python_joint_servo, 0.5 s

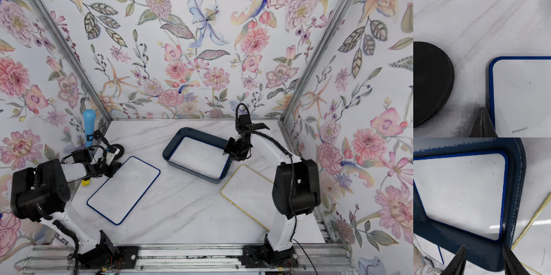R joints 12 107 88 -56 -19 40, 388 -166 121, 17 37 -91, -39 -82 -41, 41. L joints 26 110 53 -3 36 45, 404 400 14, 64 -33 -70, -47 -88 -1, 0. Camera -62 -58 794, 64 -1 -77, -1 -100 0
right.servo_j([0.213, 1.871, 1.529, -0.975, -0.331, 0.691])
right.gripper.move(0.041)
left.servo_j([0.457, 1.925, 0.932, -0.047, 0.625, 0.791])
left.gripper.move(0.000)

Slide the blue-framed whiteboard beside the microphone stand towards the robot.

left.servo_j([0.328, 2.012, 1.057, -0.025, 0.547, 0.649])
